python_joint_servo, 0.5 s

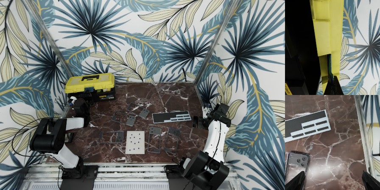R joints -36 68 57 -56 -10 -23, 235 -433 154, 41 -8 -91, -18 -98 1, 93. L joints -2 96 38 59 -12 -90, 469 321 199, 99 17 -2, 2 0 100, 4. Camera -110 -61 878, 62 -1 -78, -1 -100 0
right.servo_j([-0.621, 1.182, 0.987, -0.972, -0.168, -0.406])
right.gripper.move(0.093)
left.servo_j([-0.042, 1.683, 0.656, 1.027, -0.215, -1.575])
left.gripper.move(0.004)

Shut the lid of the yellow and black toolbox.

left.servo_j([-0.056, 1.720, 0.572, 1.122, -0.233, -1.581])
left.gripper.move(0.017)
